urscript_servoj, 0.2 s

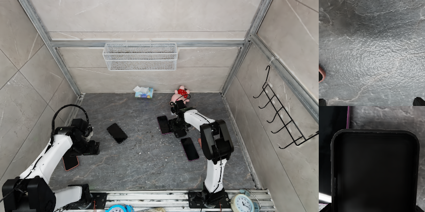R joints 18 112 77 -40 0 -3, 403 -181 39, 26 9 -96, 33 -94 0, 74. L joints 2 71 53 -66 0 -1, 209 315 102, 7 1 -100, 5 -100 -1, 91. Camera -117 -57 888, 64 -1 -77, -1 -100 0
servoj([0.3075, 1.9532, 1.3479, -0.6949, -0.0008, -0.0441]) # right
rq_move(49) # right
servoj([0.0350, 1.2436, 0.9174, -1.1577, -0.0039, -0.0177]) # left
rq_move(2) # left

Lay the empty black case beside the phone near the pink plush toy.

servoj([0.2359, 2.0024, 1.4506, -0.7062, -0.0119, -0.0647]) # right
rq_move(88) # right
rq_move(0) # left
